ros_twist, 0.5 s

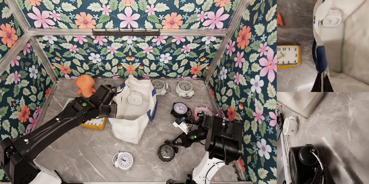R 223 -255 46, -3 78 -62, 57 -49 -65, 3. L 318 72 225, 53 -21 -82, -18 -98 13, 3. Camera -124 -57 900, 64 0 -77, 0 -100 0

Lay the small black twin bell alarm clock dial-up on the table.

right_twist: {linear: {x: 0.008, y: -0.007, z: -0.014}, angular: {x: 0.01, y: -0.01, z: -0.01}}
right_gripper: {position: 0.019}
left_twist: {linear: {x: 0.000, y: 0.000, z: 0.000}, angular: {x: 0.00, y: 0.00, z: 0.00}}
left_gripper: {position: 0.000}
